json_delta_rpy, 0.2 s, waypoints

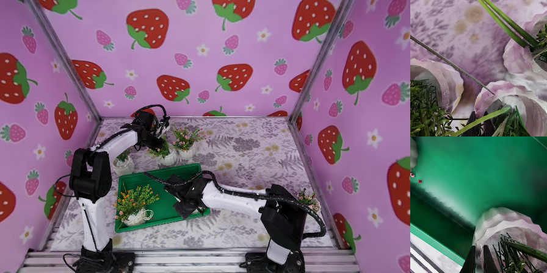R 184 22 87, 20 24 -95, 74 -67 -1, 9. L 491 161 83, 39 -27 -88, -58 -82 -1, 10. Camera -122 -57 887, 64 0 -77, 0 -100 0

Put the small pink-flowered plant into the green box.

{"right": {"position": {"x": -0.1, "y": -0.9, "z": 0.4}, "grip": 0.23}, "left": {"position": {"x": 0.4, "y": -0.1, "z": 0.1}, "rotation": {"roll": 0.0, "pitch": -0.1, "yaw": -0.1}, "grip": 0.00}}
